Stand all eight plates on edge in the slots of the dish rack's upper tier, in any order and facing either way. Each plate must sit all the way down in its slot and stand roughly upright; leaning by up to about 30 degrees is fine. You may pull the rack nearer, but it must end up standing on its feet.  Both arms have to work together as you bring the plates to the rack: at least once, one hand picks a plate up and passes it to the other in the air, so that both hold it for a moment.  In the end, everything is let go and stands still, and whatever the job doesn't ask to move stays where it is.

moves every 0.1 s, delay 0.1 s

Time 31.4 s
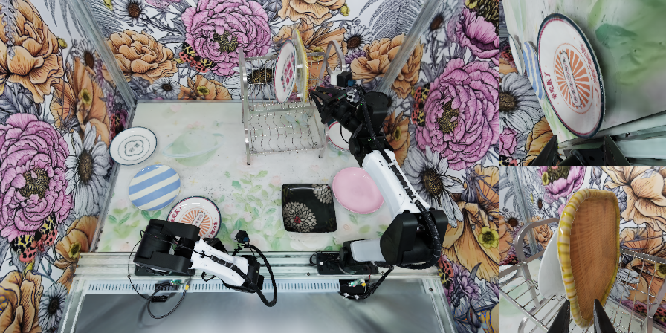C560 R550645400439506579579499561021 L466725307450562561537579450039

R530550444487513470518 L500523513500501497500
R528560449485513468510 L498518514500501497500
R528568456483513467500 L497515515501501497500
R527577462480512466500 L498510515501501497500
R528581464478512466500 L498507515501502497500
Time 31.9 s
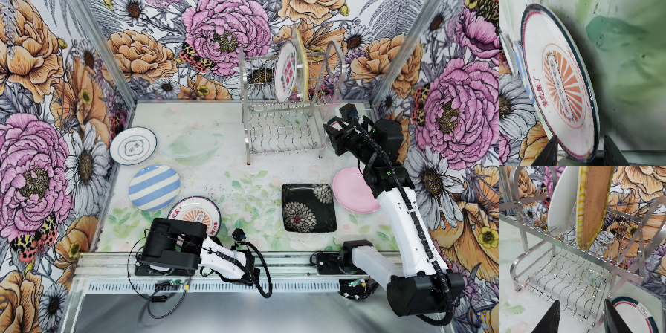C560 R562660377461533586584475548039 L462732311449562559536578450039

R531578463478512465500 L501504512501502496500
R534575461479511465500 L503502508501502496500
R536571460480511466500 L506501505501502495500
R537569459480511466500 L506500504501501495500
R537566459480510466500 L505499504501501495500
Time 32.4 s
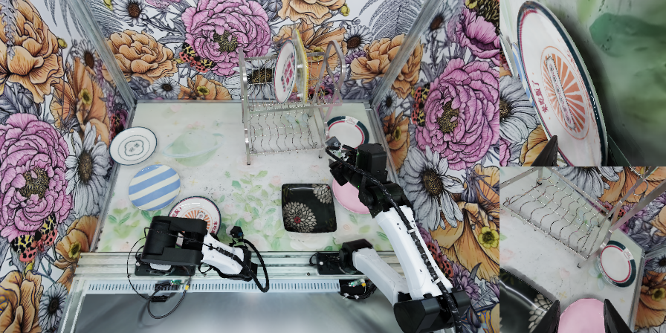C560 R572685363490562578576454547039 L461733313449562560535579449039

R538563459481510466500 L505499504501501496500
R539561459481510467500 L504499503501500496500
R539559459482509468500 L503500502
R535554461483507470500
R532550463485505473500
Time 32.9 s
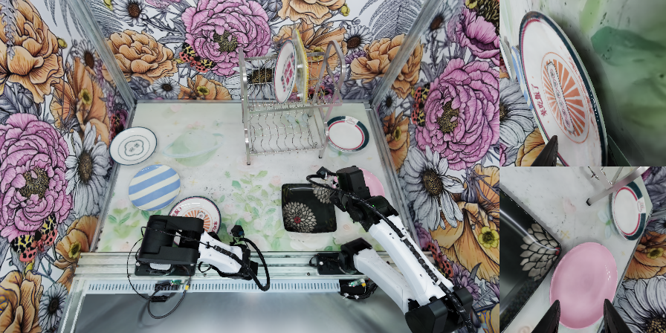C560 R581706350518575563561441553039 L462733314452563561538578449039

R525541469487503478500
R521534473489501482500
R515520483493501488500 L500500500500500500460
R511511489496501492500 L500500500500500500460
R508505493498502494500 L499499500500500501483
